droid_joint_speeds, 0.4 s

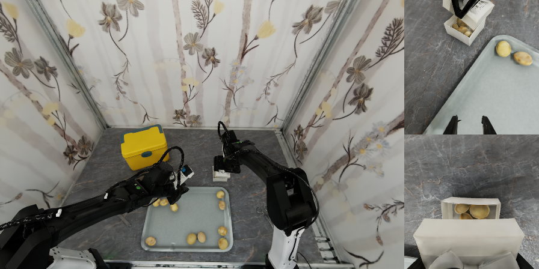R joints 18 111 84 -46 -6 19, 399 -151 81, 23 18 -96, 2 -98 -18, 72. L joints -40 85 50 -12 11 10, 281 22 120, 38 -58 -72, -83 -56 0, 23. Camera -44 -50 803, 68 0 -73, 1 -100 1

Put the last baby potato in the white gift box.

[0.01, 0.00, -0.03, 0.04, 0.01, 0.02, 0.27, 0.00, 0.00, 0.00, 0.00, 0.00, 0.00, 0.76]
